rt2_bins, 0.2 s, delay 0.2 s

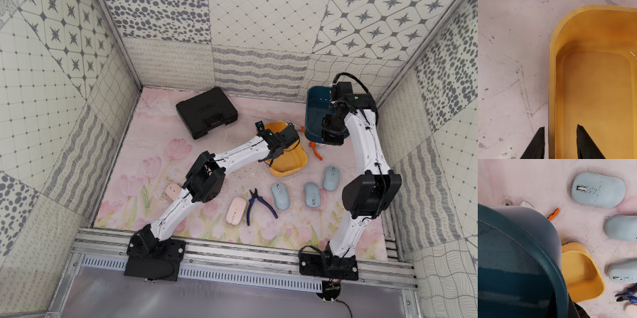R 405 -261 209, 16 -2 -99, -98 7 -16, 4. L 414 -58 71, 49 7 -87, 40 -90 15, 31. Camera -117 20 983, 47 3 -88, 10 -99 2

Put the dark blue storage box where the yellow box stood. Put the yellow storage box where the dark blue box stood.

0 128 128 128 128 128 128 255 127 130 144 126 127 123 167
